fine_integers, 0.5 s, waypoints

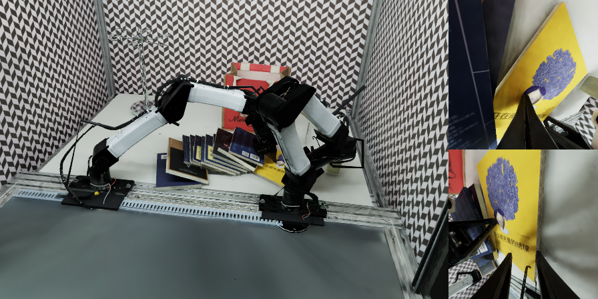R 143 -304 30, 42 50 -75, -42 -63 -65, 35. L 224 -239 26, 15 -36 -92, 11 -92 37, 0. Camera -891 -226 733, 84 13 -52, 15 -99 1
14345,-30424,3004,-23426,7402,-3518,3455,22417,-23945,2573,27528,1939,1823,0

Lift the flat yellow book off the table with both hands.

14738,-29389,6338,-19382,6308,-4574,3404,22493,-23581,2750,27729,1849,1696,0
